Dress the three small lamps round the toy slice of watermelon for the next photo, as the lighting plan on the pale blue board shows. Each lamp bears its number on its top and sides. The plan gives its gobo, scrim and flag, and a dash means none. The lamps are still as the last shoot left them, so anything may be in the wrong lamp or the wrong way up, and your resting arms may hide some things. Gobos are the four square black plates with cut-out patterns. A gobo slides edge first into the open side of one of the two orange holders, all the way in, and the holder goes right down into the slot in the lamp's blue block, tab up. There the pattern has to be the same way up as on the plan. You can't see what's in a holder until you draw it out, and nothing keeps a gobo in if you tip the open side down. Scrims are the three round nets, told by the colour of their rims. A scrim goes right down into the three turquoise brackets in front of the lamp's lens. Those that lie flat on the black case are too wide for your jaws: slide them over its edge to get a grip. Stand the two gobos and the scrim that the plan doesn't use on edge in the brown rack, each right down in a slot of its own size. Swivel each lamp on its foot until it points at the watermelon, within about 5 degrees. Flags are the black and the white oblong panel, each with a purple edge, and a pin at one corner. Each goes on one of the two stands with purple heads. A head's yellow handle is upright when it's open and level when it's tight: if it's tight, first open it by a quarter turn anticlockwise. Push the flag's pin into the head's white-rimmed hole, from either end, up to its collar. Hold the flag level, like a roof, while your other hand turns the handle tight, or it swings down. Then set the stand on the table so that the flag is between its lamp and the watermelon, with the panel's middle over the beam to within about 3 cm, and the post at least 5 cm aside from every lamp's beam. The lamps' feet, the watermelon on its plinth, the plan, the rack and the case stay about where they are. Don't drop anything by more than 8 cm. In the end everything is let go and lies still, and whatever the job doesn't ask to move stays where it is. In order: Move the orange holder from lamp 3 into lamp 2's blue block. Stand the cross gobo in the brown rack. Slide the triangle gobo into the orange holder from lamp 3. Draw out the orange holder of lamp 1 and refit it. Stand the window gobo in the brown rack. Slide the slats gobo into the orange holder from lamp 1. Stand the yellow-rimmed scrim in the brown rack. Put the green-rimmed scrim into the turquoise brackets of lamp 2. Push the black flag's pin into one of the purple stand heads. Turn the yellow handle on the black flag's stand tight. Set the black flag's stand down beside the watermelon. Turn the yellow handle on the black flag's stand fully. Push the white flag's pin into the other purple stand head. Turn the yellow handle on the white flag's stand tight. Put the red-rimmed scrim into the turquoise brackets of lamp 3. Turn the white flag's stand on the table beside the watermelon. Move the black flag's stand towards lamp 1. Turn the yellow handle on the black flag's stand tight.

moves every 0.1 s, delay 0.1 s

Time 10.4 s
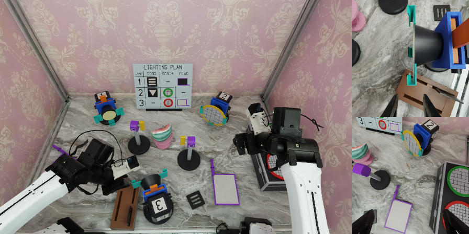C551 R563649354483576563596500526094 L460684328547586521539501408033

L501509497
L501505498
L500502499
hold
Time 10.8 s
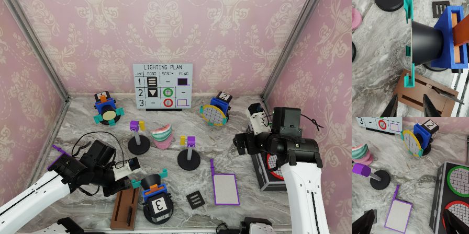C551 R563649354483576563596500526094 L460686327546587519538500407033

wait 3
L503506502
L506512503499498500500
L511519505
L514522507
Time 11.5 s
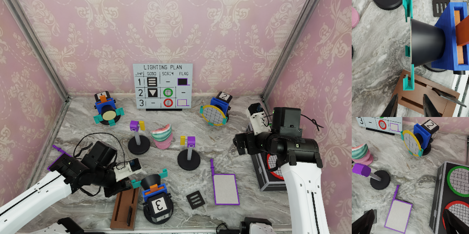C551 R563649354483576563596500526094 L461689327546587518537499407033

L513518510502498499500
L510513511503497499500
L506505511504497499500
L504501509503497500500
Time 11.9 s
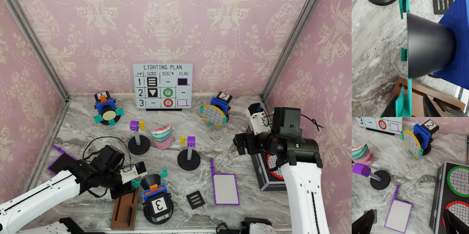C551 R563649354483576563596500526094 L465695327547587516537497407033

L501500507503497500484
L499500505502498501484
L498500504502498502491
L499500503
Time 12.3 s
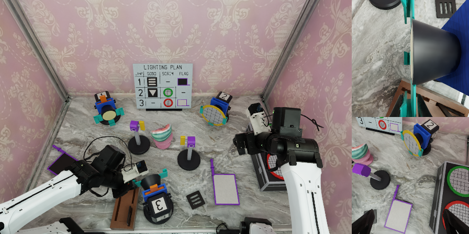C551 R563649354483576563596500526094 L465695329547586518538498408018

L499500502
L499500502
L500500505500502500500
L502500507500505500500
